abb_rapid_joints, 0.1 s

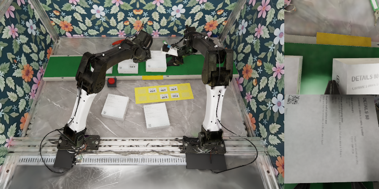R joints 6 131 108 -53 -41 -83, 473 -142 75, 8 67 -73, 99 3 13, 54. L joints -34 133 110 -34 -6 -42, 492 -8 76, 51 -22 -83, 6 -96 29, 0. Camera -180 -17 838, 48 2 -88, 3 -100 -1
T_ROB_R: MoveAbsJ [6.3,130.9,107.6,-52.7,-40.8,-83.0], vmax, fine, tool0;
T_ROB_R: g_MoveTo 53.6;
T_ROB_L: MoveAbsJ [-33.6,132.6,110.4,-33.9,-6.1,-41.7], vmax, fine, tool0;
T_ROB_L: g_MoveTo 0.0;

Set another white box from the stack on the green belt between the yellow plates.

T_ROB_R: MoveAbsJ [9.0,137.2,113.0,-54.8,-47.3,-82.1], vmax, fine, tool0;
T_ROB_R: g_MoveTo 55.0;
T_ROB_L: MoveAbsJ [-33.7,136.1,113.3,-32.5,-0.9,-38.7], vmax, fine, tool0;
